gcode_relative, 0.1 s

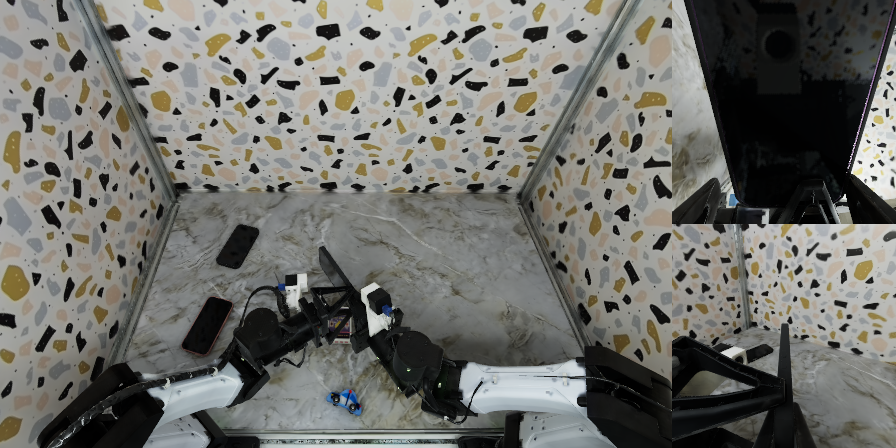R 232 16 237, 86 51 -1, 51 -86 1, 9. L 230 30 217, 51 -86 3, 0 3 100, 85. Camera -138 62 889, 65 -1 -76, 0 -100 1

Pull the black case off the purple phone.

T1 G91 G1 X0.0 Y0.0 Z0.0 A0.0 B0.0 C0.0 S0.0
T2 G91 G1 X0.0 Y0.0 Z-0.3 A0.0 B0.0 C0.0 S85.9
